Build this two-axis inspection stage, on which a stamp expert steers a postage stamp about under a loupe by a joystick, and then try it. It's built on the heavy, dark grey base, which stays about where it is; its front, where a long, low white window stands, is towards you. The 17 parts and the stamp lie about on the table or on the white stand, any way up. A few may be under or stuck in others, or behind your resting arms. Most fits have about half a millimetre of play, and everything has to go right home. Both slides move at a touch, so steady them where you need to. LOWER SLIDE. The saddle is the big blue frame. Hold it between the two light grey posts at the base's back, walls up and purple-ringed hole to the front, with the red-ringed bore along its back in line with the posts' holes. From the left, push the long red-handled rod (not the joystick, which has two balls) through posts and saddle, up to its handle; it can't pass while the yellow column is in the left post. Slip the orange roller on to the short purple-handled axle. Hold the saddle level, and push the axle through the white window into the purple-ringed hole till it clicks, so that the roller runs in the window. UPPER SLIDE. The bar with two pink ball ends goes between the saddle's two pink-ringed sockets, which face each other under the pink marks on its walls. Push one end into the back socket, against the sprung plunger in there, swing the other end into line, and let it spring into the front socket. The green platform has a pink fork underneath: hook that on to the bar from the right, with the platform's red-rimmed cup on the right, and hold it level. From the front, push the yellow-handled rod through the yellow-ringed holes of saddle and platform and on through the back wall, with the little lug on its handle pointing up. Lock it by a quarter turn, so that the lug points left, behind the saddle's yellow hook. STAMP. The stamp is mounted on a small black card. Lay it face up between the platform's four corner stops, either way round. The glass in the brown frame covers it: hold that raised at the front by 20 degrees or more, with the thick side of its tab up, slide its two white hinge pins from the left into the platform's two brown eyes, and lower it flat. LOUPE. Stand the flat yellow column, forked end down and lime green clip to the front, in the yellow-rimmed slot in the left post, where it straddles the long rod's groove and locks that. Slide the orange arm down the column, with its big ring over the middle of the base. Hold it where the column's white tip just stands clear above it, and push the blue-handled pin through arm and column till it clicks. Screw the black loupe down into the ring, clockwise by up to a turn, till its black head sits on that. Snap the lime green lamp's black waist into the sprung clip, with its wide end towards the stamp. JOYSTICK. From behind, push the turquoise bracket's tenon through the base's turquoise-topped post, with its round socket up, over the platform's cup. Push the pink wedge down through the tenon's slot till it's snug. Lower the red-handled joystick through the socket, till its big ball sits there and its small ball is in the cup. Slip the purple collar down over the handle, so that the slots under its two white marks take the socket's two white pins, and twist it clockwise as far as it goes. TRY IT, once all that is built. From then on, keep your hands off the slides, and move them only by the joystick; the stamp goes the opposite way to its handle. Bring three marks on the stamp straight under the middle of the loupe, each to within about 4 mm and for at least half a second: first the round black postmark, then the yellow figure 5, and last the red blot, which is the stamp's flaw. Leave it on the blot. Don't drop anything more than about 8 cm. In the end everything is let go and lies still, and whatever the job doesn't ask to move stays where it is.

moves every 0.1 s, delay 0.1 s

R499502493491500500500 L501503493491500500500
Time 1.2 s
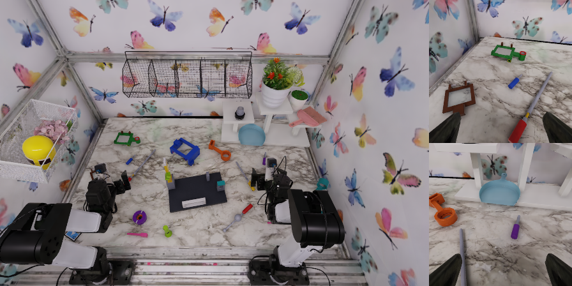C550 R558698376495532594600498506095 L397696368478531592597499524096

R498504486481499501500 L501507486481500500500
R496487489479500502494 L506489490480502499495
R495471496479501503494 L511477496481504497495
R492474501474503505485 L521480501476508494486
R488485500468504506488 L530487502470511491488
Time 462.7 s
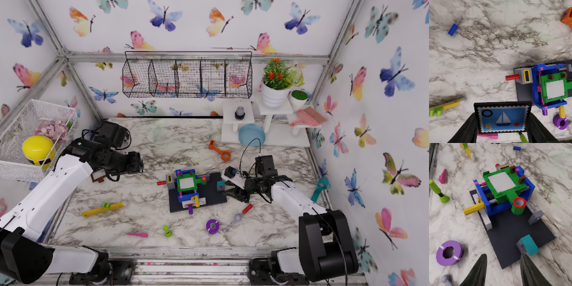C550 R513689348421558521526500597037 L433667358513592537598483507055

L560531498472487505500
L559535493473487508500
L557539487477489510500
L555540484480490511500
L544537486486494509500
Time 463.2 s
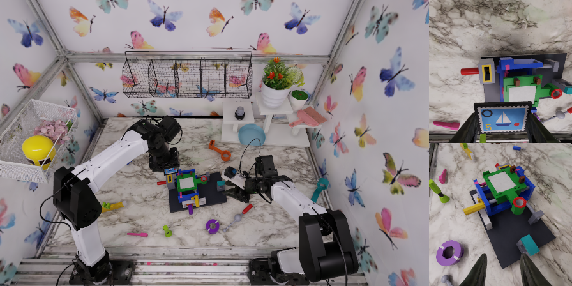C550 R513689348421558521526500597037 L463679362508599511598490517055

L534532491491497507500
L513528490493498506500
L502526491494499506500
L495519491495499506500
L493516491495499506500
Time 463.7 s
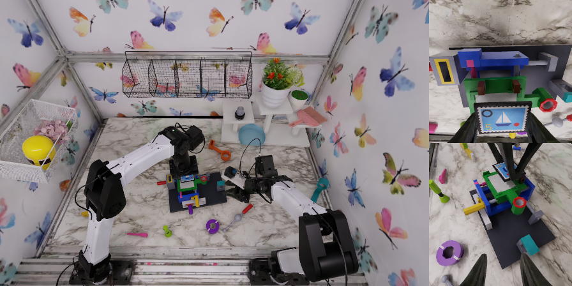C550 R513689348421558521526500597037 L476689361505600504598494518055

L493512492495498506500
L493511491495498506500
L493511491495499506500
L493510491495499506500
L493510491495499506500
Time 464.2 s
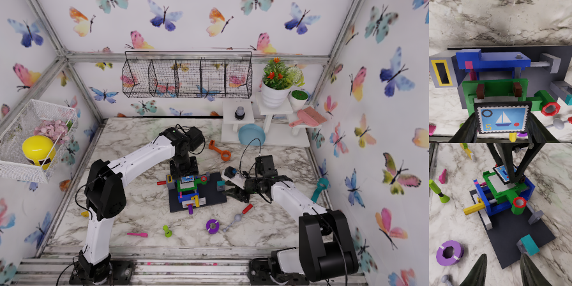C550 R513689348421558521526500597037 L476691361505600504598495519055

L494506492496499505500
L495502494498500503500
L497500497
L498499499
L499498501
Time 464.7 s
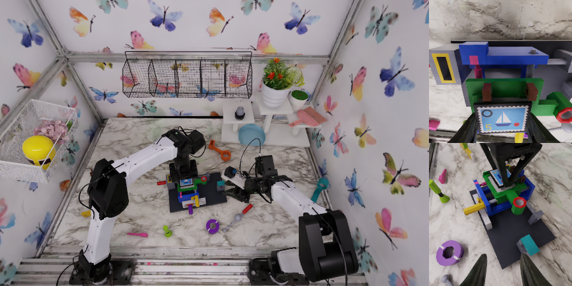C550 R513689348421558521526500597037 L474694359500600499598500520055

L500497501
L500497501
L500497501
L501497501
L501497501
L501497500
L501497501
L500498501
L500498501
L501498501
L501498500
L501498500
L501498500
L500498505506499502500
L499499508511499504500
L499499510513499505500
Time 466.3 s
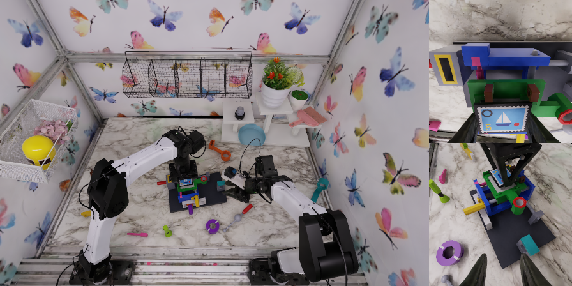C550 R513689348421558521526500597037 L474694359499600500598501520055

L500498506509499504500
L501498503506499502500
L501499498503499501500
L501500496
L501499498
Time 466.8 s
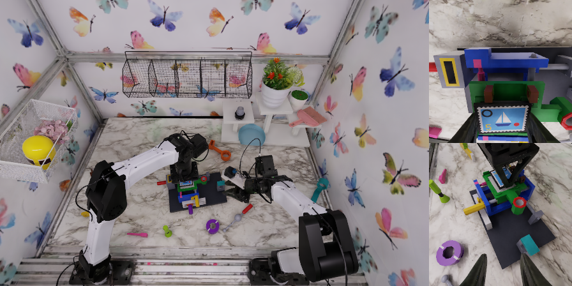C550 R513689348421558521526500597037 L474695359494599509598504518055

L501498501
L500498502
L500498502
L500498502
L500498502
hold
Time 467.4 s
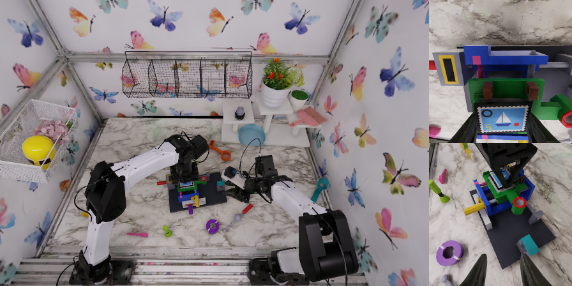C550 R513689348421558521526500597037 L474695358494599509598504519055

hold
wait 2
L499502500
L498506501499499500500
L498507500
L499508501
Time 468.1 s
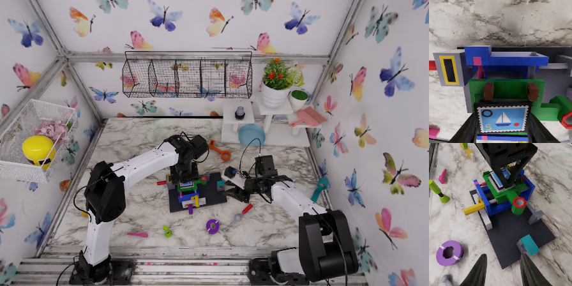C550 R513689348421558521526500597037 L474695359494599510598504520055

L502508500
L505508501
L506509501
L508511501
L510512501
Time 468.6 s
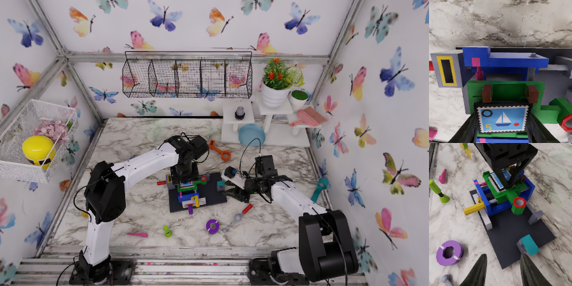C550 R513689348421558521526500597037 L474695359495599511598503521055

L511514502
L512516504
L513517504
L515517504
L516517504
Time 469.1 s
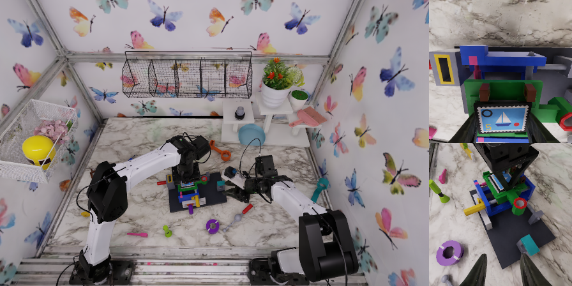C550 R513689348421558521526500597037 L475695359493599510598504521055

L517517504
L518517504
L518517504
L517518504
L517518504
